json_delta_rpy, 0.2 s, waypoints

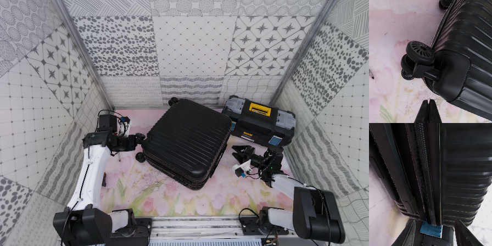R 312 -206 142, 63 74 -25, 18 18 97, 48. L 304 283 230, 46 -28 -84, -9 -96 27, 0. Camera -104 58 895, 62 -1 -78, -1 -100 0

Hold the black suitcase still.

{"right": {"position": {"x": -9.4, "y": 4.0, "z": -2.9}, "rotation": {"roll": -0.5, "pitch": -0.7, "yaw": 3.1}}, "left": {"position": {"x": 2.8, "y": -5.4, "z": 15.5}, "rotation": {"roll": -2.1, "pitch": -3.0, "yaw": -2.0}}}
